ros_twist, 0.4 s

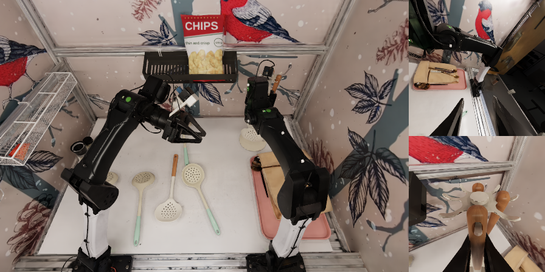R 540 -291 351, 87 -40 -28, -42 -91 1, 19. L 269 -41 410, -39 -90 -20, -84 26 48, 45. Camera -113 -56 874, 64 0 -77, -1 -100 0

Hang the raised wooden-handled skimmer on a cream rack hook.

right_twist: {linear: {x: 0.000, y: -0.001, z: 0.000}, angular: {x: 0.00, y: 0.01, z: 0.00}}
right_gripper: {position: 0.030}
left_twist: {linear: {x: 0.000, y: 0.000, z: 0.000}, angular: {x: 0.00, y: 0.00, z: 0.00}}
left_gripper: {position: 0.046}
